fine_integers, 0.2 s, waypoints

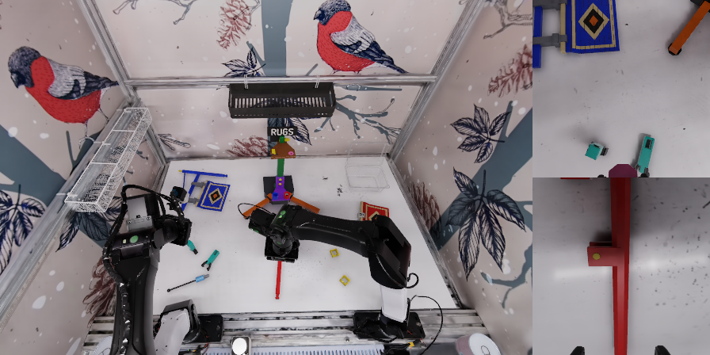R 188 19 90, 1 1 -100, -12 -99 -2, 37. L 237 304 239, 62 -17 -76, -27 -96 0, 14. Camera -126 65 876, 65 -1 -76, -2 -100 -1
18799,1905,9026,-31207,1928,-74,3677,23697,30357,23895,28389,-3851,10408,1401

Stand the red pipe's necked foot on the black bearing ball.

18889,2000,7900,-31149,1936,-161,3568,23720,30363,23913,28387,-3854,10427,0
